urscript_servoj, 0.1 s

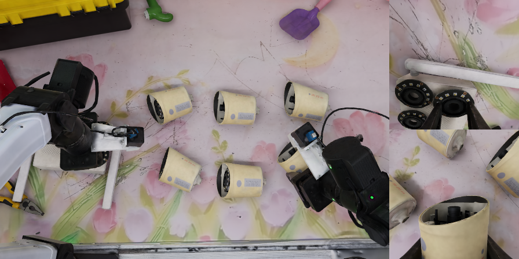R joints 37 57 17 -12 0 -1, 202 -144 52, 48 39 -79, 62 -78 -1, 62. L joints -11 82 47 -53 1 74, 222 262 59, 1 -3 -100, -100 -10 0, 33. Camera -5 2 861, 33 8 -94, 3 -100 -7
servoj([0.6391, 1.0035, 0.3051, -0.2014, -0.0025, -0.0130]) # right
rq_move(85) # right
servoj([-0.1875, 1.4261, 0.8212, -0.9326, 0.0098, 1.2985]) # left
rq_move(166) # left

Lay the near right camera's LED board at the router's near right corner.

servoj([0.6385, 1.0268, 0.2745, -0.2373, 0.0191, 0.0037]) # right
rq_move(197) # right
servoj([-0.1810, 1.4279, 0.7984, -0.9244, -0.0207, 1.3037]) # left
rq_move(255) # left
